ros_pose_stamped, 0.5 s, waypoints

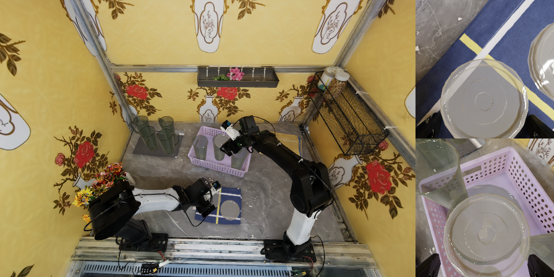R 427 -47 172, 41 53 -74, 77 -64 -3, 90. L 191 42 24, 30 -41 -86, -82 -58 0, 88. Camera -120 16 883, 63 4 -78, 6 -100 -1
right_pose: {position: {x: 0.4273, y: -0.0470, z: 0.1725}, orientation: {x: -0.847, y: -0.393, z: -0.318, w: 0.165}}
right_gripper: {position: 0.0898}
left_pose: {position: {x: 0.1905, y: 0.0422, z: 0.0240}, orientation: {x: 0.857, y: -0.444, z: 0.234, w: 0.120}}
left_gripper: {position: 0.0875}

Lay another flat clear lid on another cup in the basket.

right_pose: {position: {x: 0.4317, y: -0.0457, z: 0.1679}, orientation: {x: -0.849, y: -0.389, z: -0.319, w: 0.161}}
right_gripper: {position: 0.0900}
left_pose: {position: {x: 0.1905, y: 0.0422, z: 0.0240}, orientation: {x: 0.857, y: -0.443, z: 0.235, w: 0.120}}
left_gripper: {position: 0.0755}
